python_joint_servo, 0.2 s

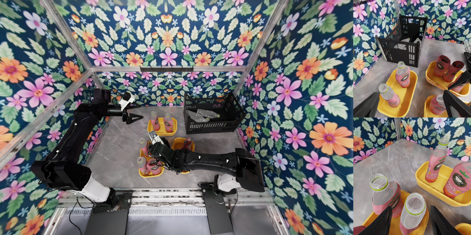R joints 67 84 54 0 33 18, 255 47 210, 79 45 -43, 50 -87 0, 54. L joints -6 97 102 -53 61 47, 381 112 346, 21 -90 -38, -98 -22 -2, 85. Camera -56 -50 803, 63 -7 -78, -11 -99 0
right.servo_j([1.176, 1.470, 0.951, 0.001, 0.575, 0.307])
right.gripper.move(0.054)
left.servo_j([-0.104, 1.700, 1.774, -0.928, 1.061, 0.819])
left.gripper.move(0.085)

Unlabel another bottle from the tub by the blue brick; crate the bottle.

right.servo_j([1.134, 1.548, 0.962, 0.098, 0.543, 0.272])
left.servo_j([-0.114, 1.679, 1.778, -0.923, 1.059, 0.814])
left.gripper.move(0.086)
